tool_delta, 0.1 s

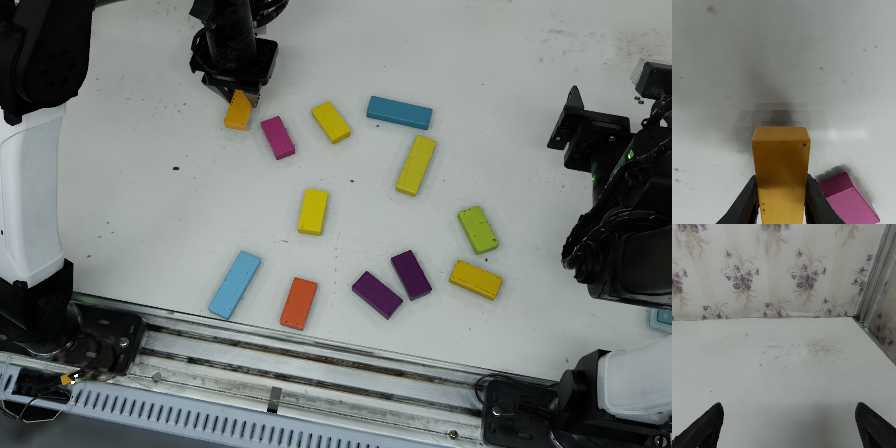R 329 589 443, 21 18 96, 98 0 -21, 91. L -133 690 531, -1 100 -1, 98 1 -21, 29. Camera 720, 0 90 43, 100 0 0

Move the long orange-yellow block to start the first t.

R500500500 L506501507499501497489
